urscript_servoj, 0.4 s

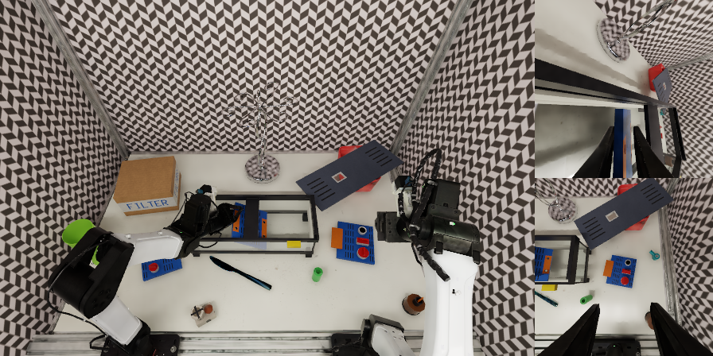R joints -17 57 71 -69 -10 -14, 235 -345 269, 58 0 -82, 0 -100 0, 65. L joints -28 96 41 26 11 -54, 377 65 109, 66 -58 -48, 0 -64 77, 22. Camera -119 -37 889, 63 0 -78, 0 -100 -1
servoj([-0.2950, 0.9937, 1.2366, -1.2088, -0.1796, -0.2439]) # right
rq_move(81) # right
servoj([-0.4940, 1.6693, 0.7185, 0.4460, 0.1960, -0.9430]) # left
rq_move(197) # left

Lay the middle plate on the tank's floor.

rq_move(80) # right
servoj([-0.5061, 1.6819, 0.7454, 0.3829, 0.1457, -0.8729]) # left
